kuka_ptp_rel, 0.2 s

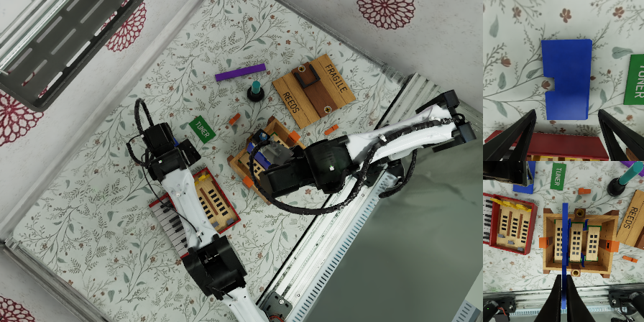R joints 55 95 89 -75 13 62, 222 -52 193, 31 1 -95, -13 -99 -5, 6. L joints -26 140 119 -55 -2 -9, 482 77 40, 25 -8 -97, -29 -96 0, 89. Camera 219 106 985, 11 -15 -98, -81 -59 0

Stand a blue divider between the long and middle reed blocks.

R: PTP_REL {A1 -0.04, A2 -0.14, A3 -0.08, A4 0.21, A5 -0.12, A6 -0.37}
R: GRIP(0.0)
L: PTP_REL {A1 -0.02, A2 0.08, A3 0.32, A4 -0.04, A5 -0.19, A6 0.31}
L: GRIP(89.4)
